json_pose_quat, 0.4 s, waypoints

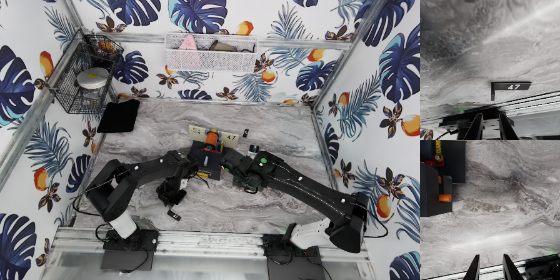R 187 -120 199, 36 -7 -93, -20 -98 -1, 25. L 129 172 60, -33 19 -93, -48 -88 -1, 18. Camera -144 17 936, 56 0 -83, 3 -100 2
{"right": {"position": [0.187, -0.120, 0.199], "rotation": [0.015, 0.978, -0.098, 0.184], "gripper": 0.025}, "left": {"position": [0.129, 0.172, 0.060], "rotation": [0.053, -0.951, 0.240, 0.185], "gripper": 0.018}}

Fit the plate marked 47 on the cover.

{"right": {"gripper": 0.026}, "left": {"position": [0.123, 0.171, 0.027], "rotation": [0.046, -0.952, 0.242, 0.180]}}
